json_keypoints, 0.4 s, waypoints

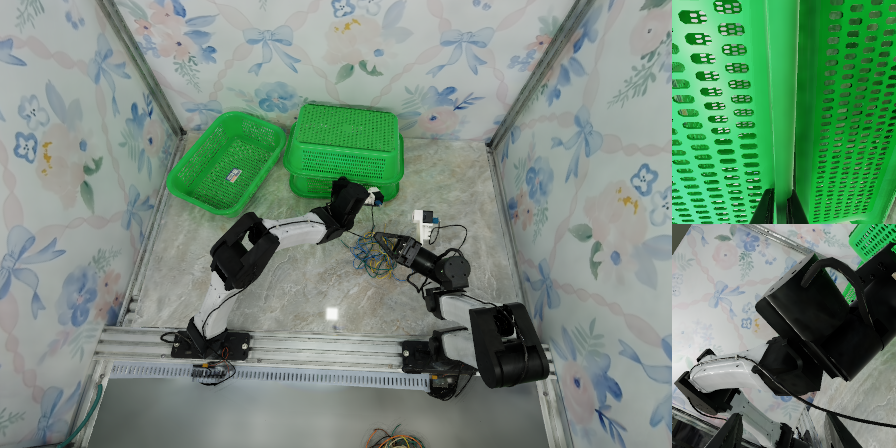R 240 -122 238, 43 89 17, 43 -3 -90, 50. L 470 -28 135, 94 2 -35, -35 5 -93, 10. Camera -125 -18 998, 46 1 -89, 4 -100 2
{"right": {"points": [189.4, -228.5, 216.7, 225.6, -121.0, 269.2, 255.4, -122.9, 206.0]}, "left": {"points": [357.8, -29.6, 177.1, 464.9, -27.0, 121.0, 475.4, -28.4, 148.8]}}

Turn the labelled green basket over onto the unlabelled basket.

{"right": {"points": [189.0, -231.6, 212.8, 233.2, -128.0, 267.8, 263.0, -131.0, 202.1]}, "left": {"points": [362.2, -32.5, 192.0, 472.9, -34.1, 144.8, 479.2, -34.4, 163.7]}}
